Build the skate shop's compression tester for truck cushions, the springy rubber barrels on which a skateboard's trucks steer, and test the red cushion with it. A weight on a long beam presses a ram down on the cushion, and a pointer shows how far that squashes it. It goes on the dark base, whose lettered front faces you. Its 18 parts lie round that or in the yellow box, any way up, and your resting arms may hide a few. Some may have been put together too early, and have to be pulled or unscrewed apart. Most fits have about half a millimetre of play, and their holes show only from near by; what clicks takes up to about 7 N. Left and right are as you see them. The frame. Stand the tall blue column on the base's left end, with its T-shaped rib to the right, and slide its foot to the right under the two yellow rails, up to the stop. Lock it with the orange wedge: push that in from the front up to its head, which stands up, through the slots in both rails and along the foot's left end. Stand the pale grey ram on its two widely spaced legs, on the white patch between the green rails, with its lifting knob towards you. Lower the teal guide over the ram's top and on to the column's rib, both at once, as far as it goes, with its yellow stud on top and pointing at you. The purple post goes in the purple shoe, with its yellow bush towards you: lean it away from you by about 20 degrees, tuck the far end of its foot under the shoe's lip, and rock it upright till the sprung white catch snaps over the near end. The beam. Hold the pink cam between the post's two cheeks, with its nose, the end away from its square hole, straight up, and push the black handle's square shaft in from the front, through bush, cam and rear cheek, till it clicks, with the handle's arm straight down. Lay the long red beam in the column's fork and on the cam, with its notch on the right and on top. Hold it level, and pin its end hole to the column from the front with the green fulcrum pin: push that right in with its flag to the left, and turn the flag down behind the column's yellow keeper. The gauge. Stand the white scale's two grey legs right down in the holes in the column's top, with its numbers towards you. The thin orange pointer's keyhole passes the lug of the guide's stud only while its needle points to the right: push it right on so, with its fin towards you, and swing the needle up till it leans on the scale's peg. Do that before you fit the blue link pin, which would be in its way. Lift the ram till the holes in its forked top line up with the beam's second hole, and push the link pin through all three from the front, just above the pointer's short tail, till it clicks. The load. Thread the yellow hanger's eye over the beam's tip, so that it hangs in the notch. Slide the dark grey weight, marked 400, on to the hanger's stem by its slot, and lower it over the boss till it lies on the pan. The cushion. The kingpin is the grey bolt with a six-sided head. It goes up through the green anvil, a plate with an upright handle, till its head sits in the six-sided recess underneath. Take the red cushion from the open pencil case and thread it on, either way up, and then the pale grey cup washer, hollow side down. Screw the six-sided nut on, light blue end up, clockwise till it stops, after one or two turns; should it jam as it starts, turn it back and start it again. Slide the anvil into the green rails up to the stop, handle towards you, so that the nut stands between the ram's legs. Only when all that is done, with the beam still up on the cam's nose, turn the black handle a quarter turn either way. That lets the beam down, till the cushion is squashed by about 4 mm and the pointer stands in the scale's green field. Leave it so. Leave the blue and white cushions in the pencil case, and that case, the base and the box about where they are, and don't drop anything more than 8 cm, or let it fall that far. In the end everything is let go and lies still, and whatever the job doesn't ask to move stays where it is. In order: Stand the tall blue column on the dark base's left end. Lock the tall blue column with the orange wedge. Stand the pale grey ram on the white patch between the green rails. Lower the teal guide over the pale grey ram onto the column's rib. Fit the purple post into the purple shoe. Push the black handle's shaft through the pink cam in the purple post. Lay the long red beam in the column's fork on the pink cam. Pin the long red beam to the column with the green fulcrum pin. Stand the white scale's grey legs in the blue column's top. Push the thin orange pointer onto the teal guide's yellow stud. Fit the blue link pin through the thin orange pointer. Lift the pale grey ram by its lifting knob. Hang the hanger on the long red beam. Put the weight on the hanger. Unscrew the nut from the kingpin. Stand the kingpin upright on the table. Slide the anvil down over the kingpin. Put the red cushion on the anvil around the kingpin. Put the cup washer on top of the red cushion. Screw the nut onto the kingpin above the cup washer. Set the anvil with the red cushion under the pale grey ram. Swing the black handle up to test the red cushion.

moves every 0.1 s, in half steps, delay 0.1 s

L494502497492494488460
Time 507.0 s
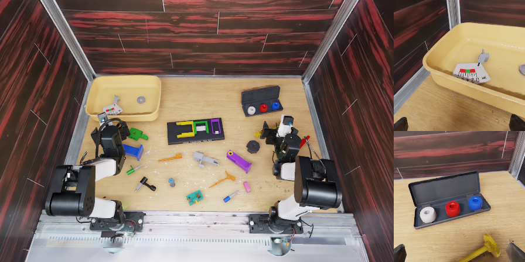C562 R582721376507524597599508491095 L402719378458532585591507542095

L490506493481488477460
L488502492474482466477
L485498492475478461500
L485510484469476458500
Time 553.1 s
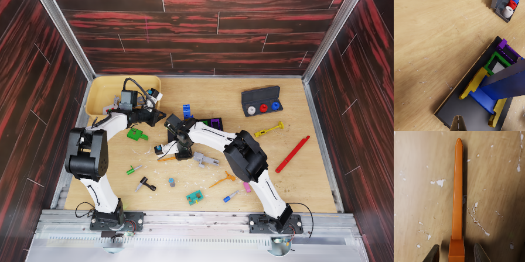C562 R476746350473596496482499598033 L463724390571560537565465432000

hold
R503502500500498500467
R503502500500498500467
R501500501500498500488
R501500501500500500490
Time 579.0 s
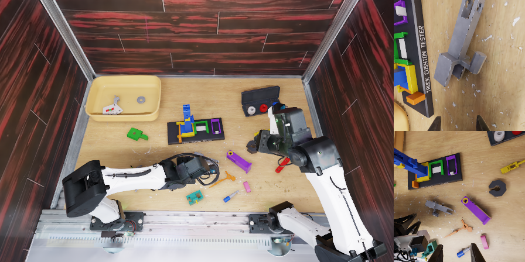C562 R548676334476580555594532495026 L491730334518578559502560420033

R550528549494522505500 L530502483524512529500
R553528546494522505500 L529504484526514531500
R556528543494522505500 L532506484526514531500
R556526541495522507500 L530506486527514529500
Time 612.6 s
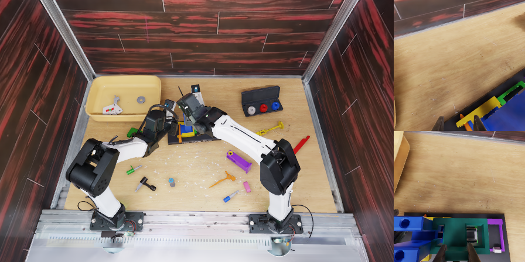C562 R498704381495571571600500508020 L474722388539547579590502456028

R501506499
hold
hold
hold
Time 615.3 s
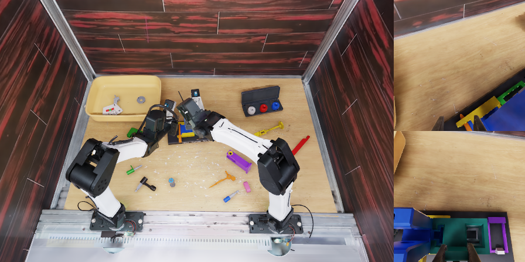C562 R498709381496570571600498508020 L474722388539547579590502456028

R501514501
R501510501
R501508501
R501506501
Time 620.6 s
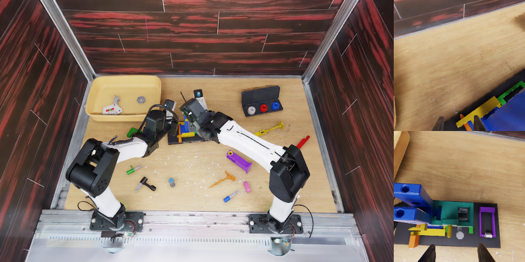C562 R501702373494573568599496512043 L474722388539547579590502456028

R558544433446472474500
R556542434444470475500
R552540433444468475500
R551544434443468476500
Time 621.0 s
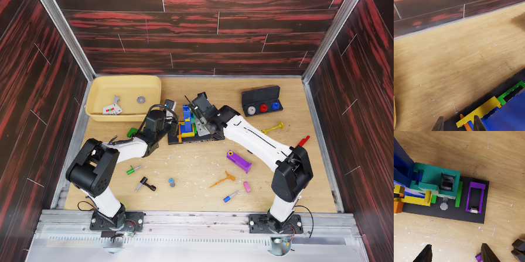C562 R510705366497586551597489524047 L474722388539547579590502456028

R552550436443468476500
R554560437442468475500
R552570438437468473500
R552578438436468472500
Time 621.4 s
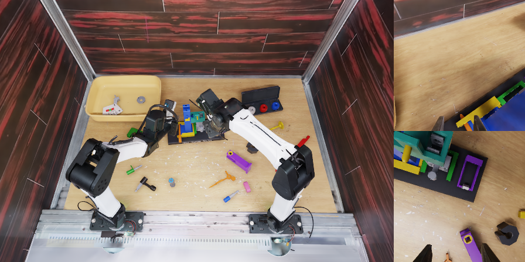C562 R517705361500593536592487536047 L474722388539547579590502456028

R552578438436470475500
R556576434436470475500
R558574436437470476500
R556572434439470478500
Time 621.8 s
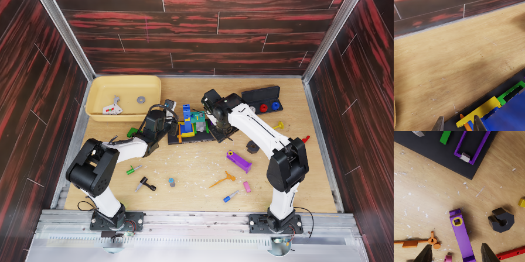C562 R525714356509599512584486552047 L474722388539547579590502456028

R552570436443474479500
R546564438448478482500
R542562437453482484500
R538556441457486485500
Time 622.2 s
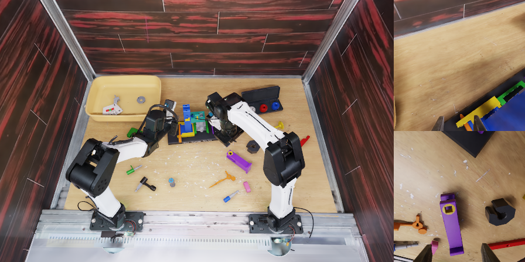C562 R532720353517598497576488564047 L474722388539547579590502456028

R533550445460490486500
R529546449462492489500
R528542450464494490500
R528540450465494489500
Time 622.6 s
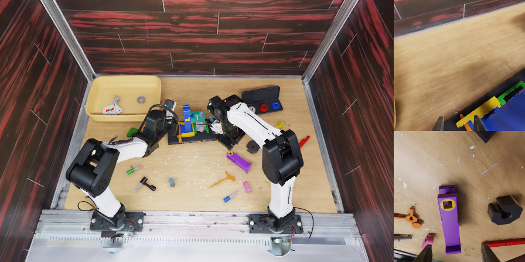C562 R535724350521597491572491568047 L474722388539547579590502456028

R528538450465494489500
R526540449465494489500
R526536452465496489500
R523532454469498490500
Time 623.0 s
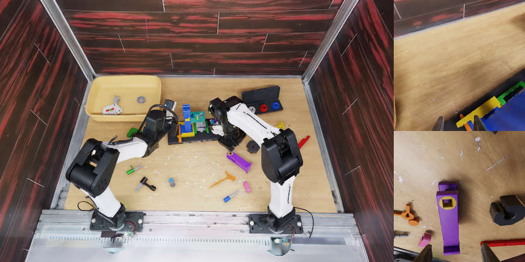C562 R536726349523597488570493571047 L474722388539547579590502456028

R520528457472500490500
R519524458473500492500
R519524458473500492500
R517524460473500492500
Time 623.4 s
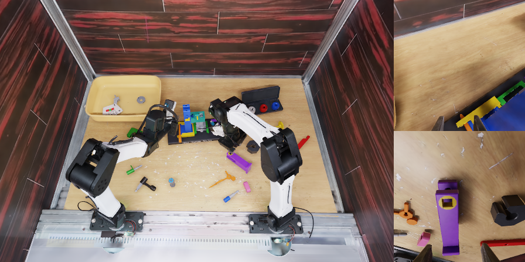C562 R537727348524596485569494572047 L474722388539547579590502456028

R514520462476502492500
R508510473485502495500
R504502483492500500500
R500498492
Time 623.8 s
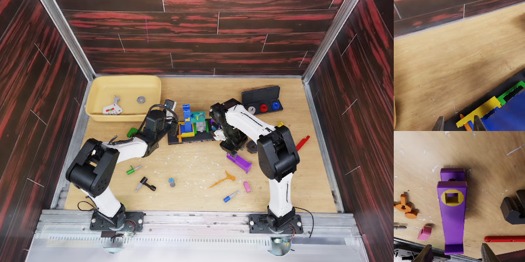C562 R539730344528593477569497572047 L474722388539547579590502456028

hold
hold
hold
hold
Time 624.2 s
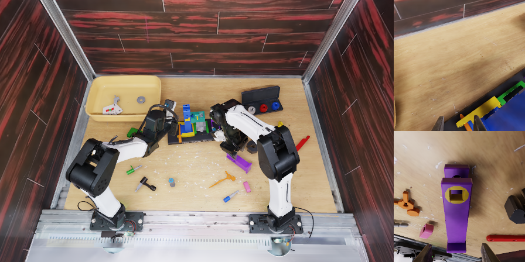C562 R539730343528593475569499572047 L474722388539547579590502456028

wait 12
R504518499
R509534495
R510542493
R504532502
R498526507506500503500
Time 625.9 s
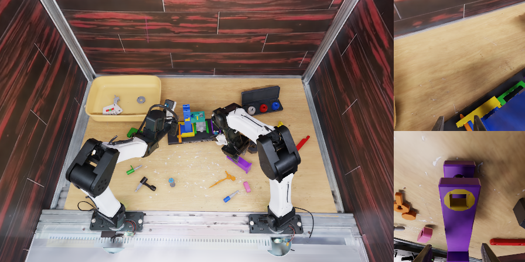C562 R541734340528592473569500572047 L474722388539547579590502456028

R498522507506500503500
R501524504
R503522503
R501520504
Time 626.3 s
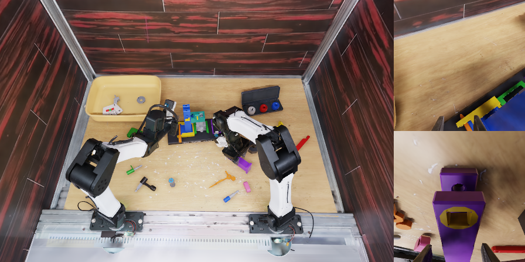C562 R542738340528592473569500572047 L474722388539547579590502456028

R501518504
R501518504
R501516504
R500510506
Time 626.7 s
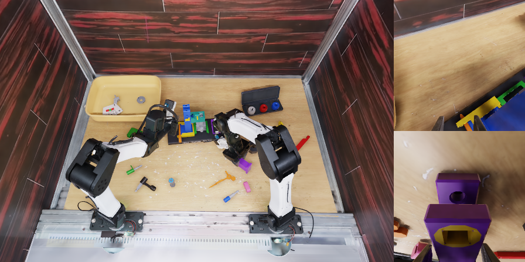C562 R543741339528592474570500572047 L474722388539547579590502456028

R497506506
R497502506
R498502504
hold
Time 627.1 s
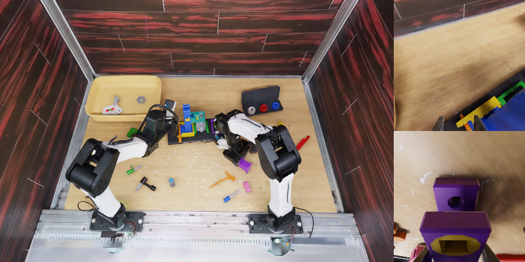C562 R543742340527593474570500572047 L474722388539547579590502456028

hold
R500502503503500500460
R499502501500500500460
R500500500500500500475
R499500501500500500476
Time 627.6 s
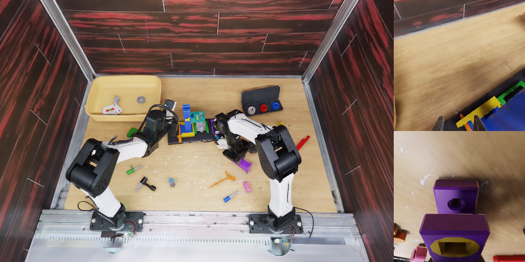C562 R543742340527593475570500572026 L474722388539547579590502456028

R499500501500500500476
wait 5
R500474500
R500448500
R497426508507504502490
R492414512513508505490
R488418522524514511490
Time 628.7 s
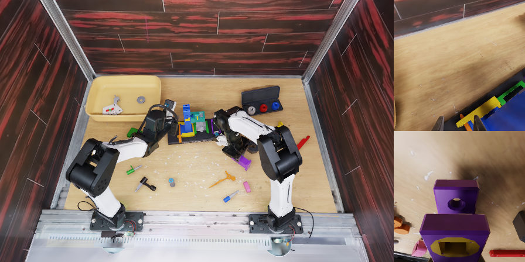C562 R541737342525594478570498572026 L474722388539547579590502456028

R483428532529520514490
R480440540535524517490
R475446553539528519490
R471452562543530523490
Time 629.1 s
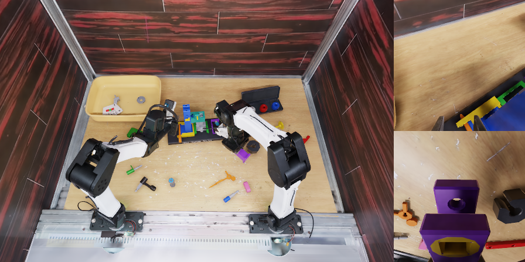C562 R539727347518598491575493566026 L474722388539547579590502456028

R466454569547530525490
R464456574550530528490
R461458576551530526490
R461464576553530528490
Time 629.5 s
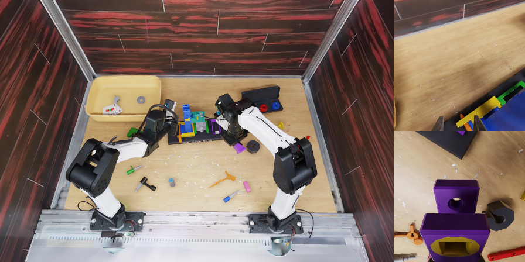C562 R535721355508599509583488554026 L474722388539547579590502456028

R463472575551530526490
R463476578551530526490
R463474583554530526490
R460474589560530527490
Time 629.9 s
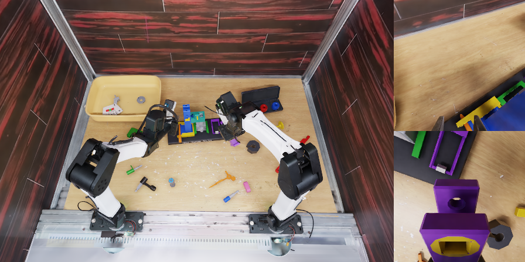C562 R531719363499596528591489540026 L474722388539547579590502456028

R460472589561530528490
R458470593564530528490
R459468597565532530490
R458466599567532531490
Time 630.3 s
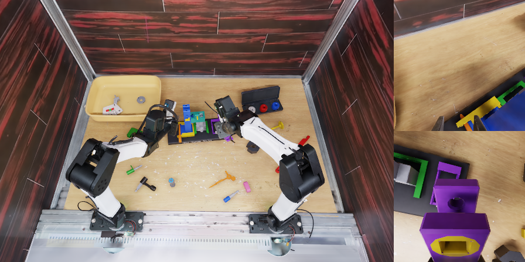C562 R527721370496589545595490528026 L474722388539547579590502456028

R459466597565532530490
R467464582553526525490
R473476571544522522490
R479492560538518517490
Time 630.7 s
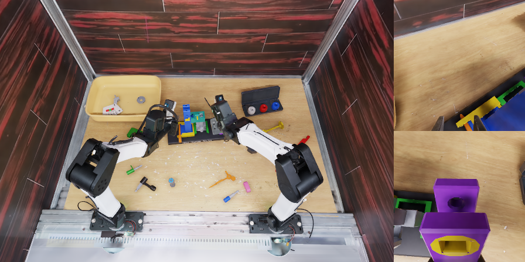C562 R522720380494575566599496515026 L474722388539547579590502456028

R485498546529514514490
R487502536524510511490
R489498532519508509490
R490498528518508508490
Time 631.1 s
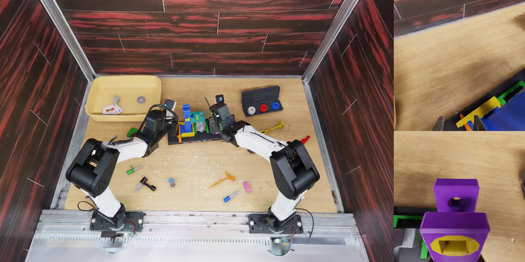C562 R521722384494569572599498510026 L474722388539547579590502456028

R490498525515508505490
R492502521514506506490
R492504521513506505490
R494508520513506505490
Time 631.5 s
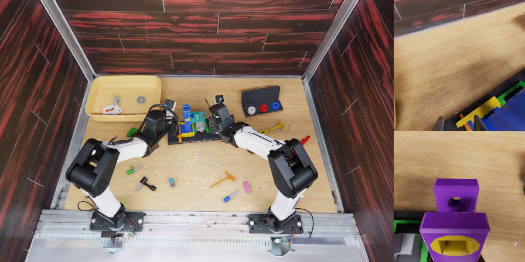C562 R521724385494568573600499509026 L474722388539547579590502456028

R494508520513506505490
R494502517513506505490
R492494518513506505490
R494490520514506506490
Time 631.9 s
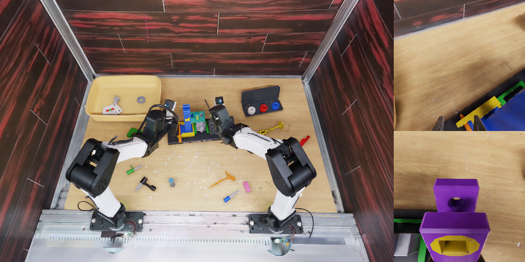C562 R521726385494568573600499509026 L474722388539547579590502456028

R492490518513506505490
R492490518513504505490
R492492515510504505490
R495492513508502503490
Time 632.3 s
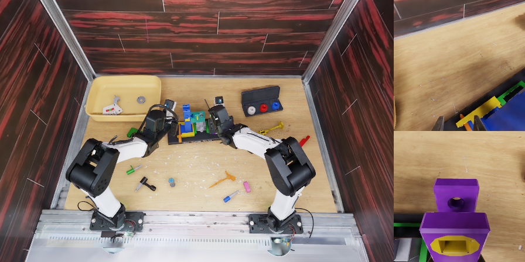C562 R520726386494566575600499508026 L474722388539547579590502456028

R497492508506502503490
R498496504
hold
hold
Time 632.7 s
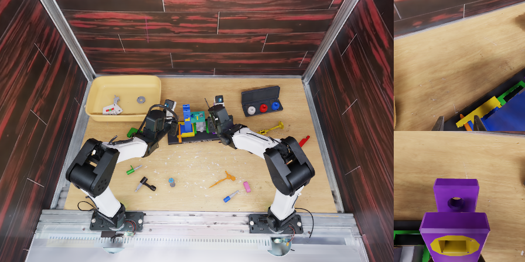C562 R520725388494564577600501507026 L474722388539547579590502456028

hold
R500504497
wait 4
R499504499
R497508497499496499490
R497510497
R497510500
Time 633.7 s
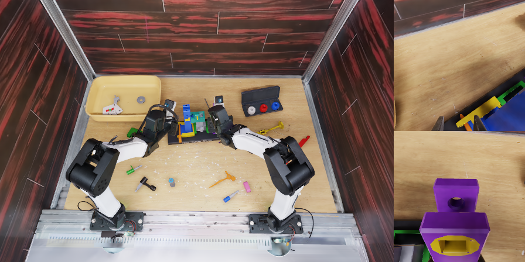C562 R520725387494564577600500507026 L474722388539547579590502456028

R496504501
R496500504
R496496504
R496494504
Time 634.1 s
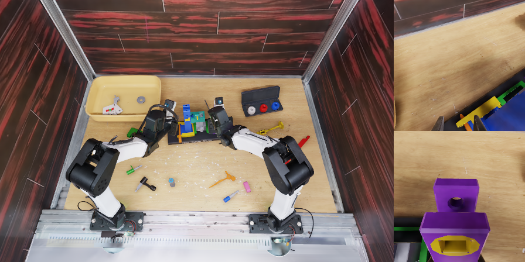C562 R520727387495565576600500507026 L474722388539547579590502456028

R496494504
R496496504
R494496503
R496496501
hold
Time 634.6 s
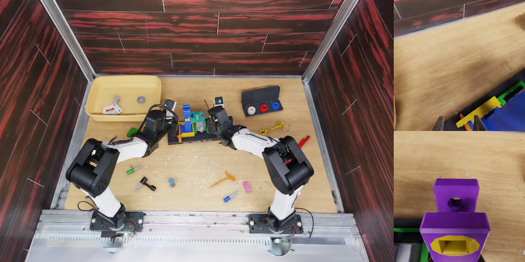C562 R520727387494564576600500508026 L474722388539547579590502456028

hold
hold
hold
hold
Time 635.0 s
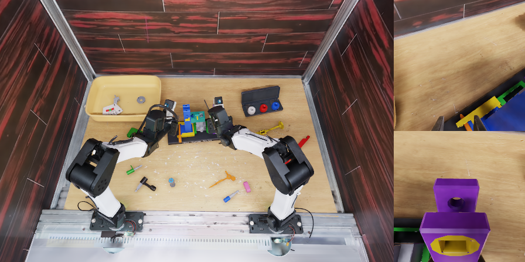C562 R520727387493564576600500509026 L474722388539547579590502456028

R501500501
R501502501
R501504501
R500504500
R500508500
R501510499
R501510499
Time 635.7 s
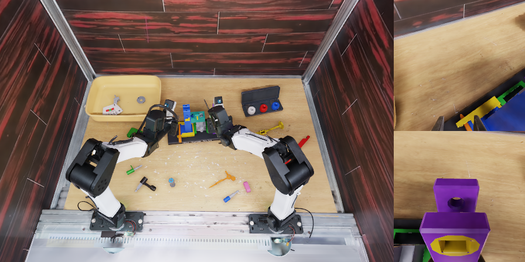C562 R519726388493564577600501509026 L474722388539547579590502456028

R501510499
R501508499
R501508499
R501508499
R501506499
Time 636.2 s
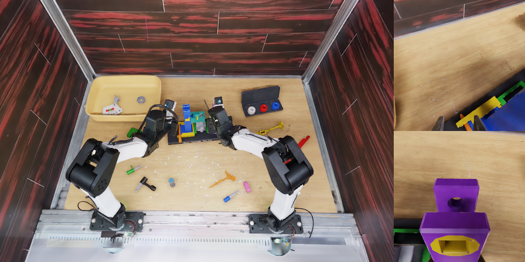C562 R519727388493564577600501509026 L474722388539547579590502456028

R501504499
hold
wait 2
R501502501508500500490
R501506504515498502490
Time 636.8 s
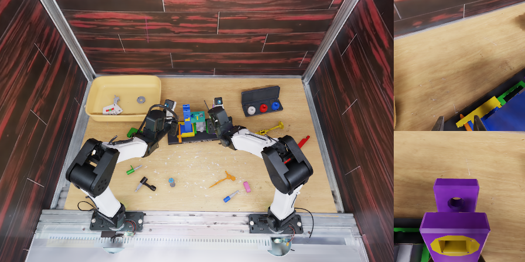C562 R519728387493564577600501509026 L474722388539547579590502456028

R501504510521500502490
R498496518525500501490
R499496520524502500490
R498492518523502501490
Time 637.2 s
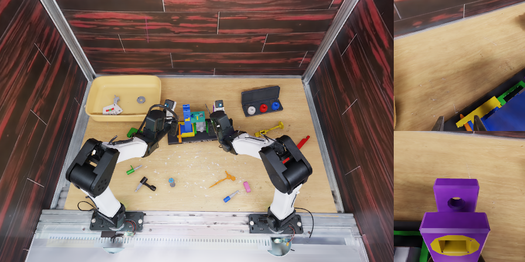C562 R520729388491557582600501510026 L474722388539547579590502456028

R498492513516502499490
R500500500500500500490
R500500500500500500490
hold
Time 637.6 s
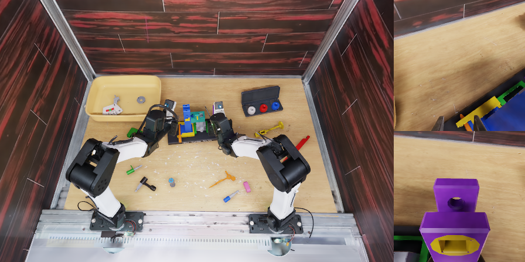C562 R519729389492553585600500510026 L474722388539547579590502456028

hold
R500500503504500502490
R498500507510500502490
R498500510515500502490
R497498514520500504490
R497498514517500504490
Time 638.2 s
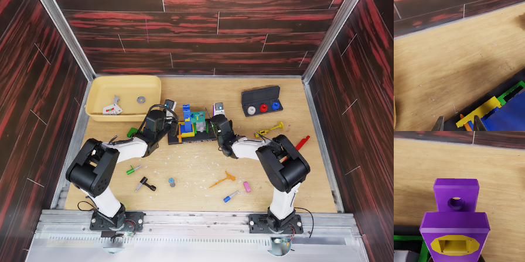C562 R519729388492550586600500510026 L474722388539547579590502456028

R494498514511498503490
R495498513517498504490
R495500507525498504490
R496504504528498504490
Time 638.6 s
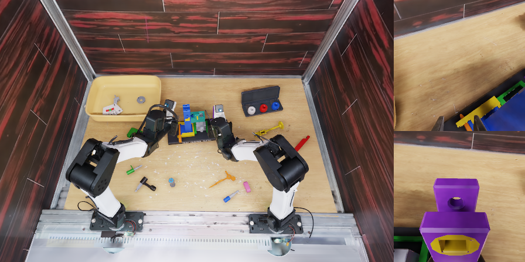C562 R519729388492545589600500509026 L474722388539547579590502456028

R497506503524498502490
R496506504518498502490
R497512503513496499490
R497516503510496499490
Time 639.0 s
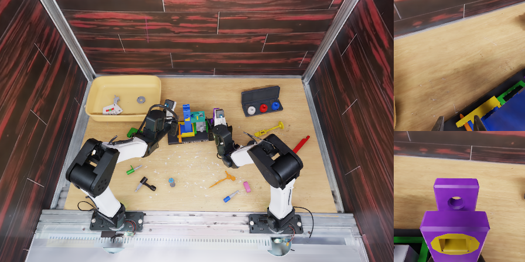C562 R520730387492535593600501509026 L474722388539547579590502456028

R499516501506496497490
R499520501
R500526500
R500528500496496496490
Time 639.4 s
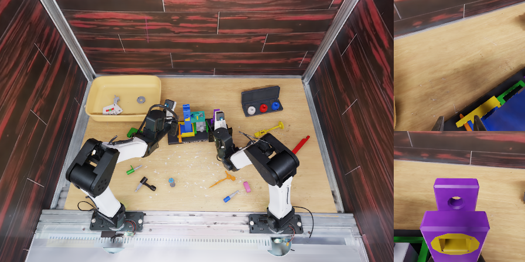C562 R520730386491529595600500509026 L474722388539547579590502456028

R500532497495496494490
R502538496495496494490
R503540494493496493490
R505544493490496493490
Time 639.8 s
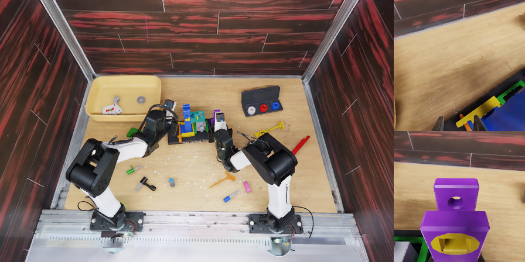C562 R520730386491526596600500509026 L474722388539547579590502456028

R505550493486496491490
R506552492485496489490
R506558489484496488490
R508564488481496488490
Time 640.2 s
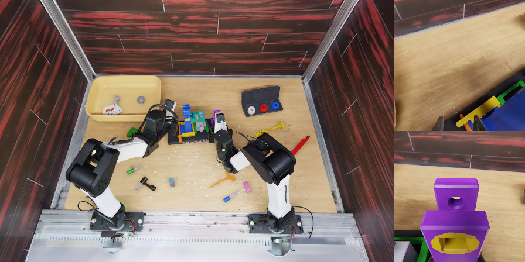C562 R520730386491525596600501509026 L474722388539547579590502456028

R509566486479496486490
R509572483478496485490
R511578482475496485490
R512580481474496483490
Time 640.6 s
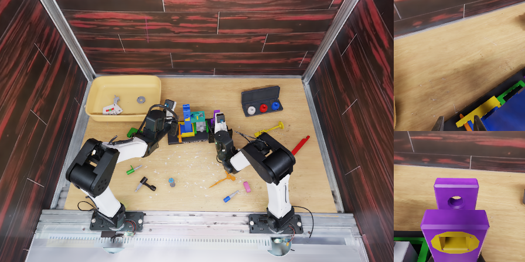C562 R520730386491524597600501509026 L474722388539547579590502456028

R512586478472496482490
R514590477471496480490
R515594475468496480490
R514592477468496480490
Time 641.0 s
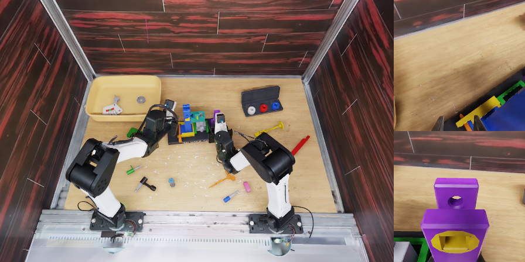C562 R520730386491524597600501509026 L474722388539547579590502456028

R514590477470496482490
R514590477470496482490
R514590477468496480490
R514590477468496480490
R514590477468496480490
R514590477470496482490
R514590477468496480490
R512570484478496485490
R507550490485498489490
R506530497492500494490
R501512504497500497490
R501514504497500497516
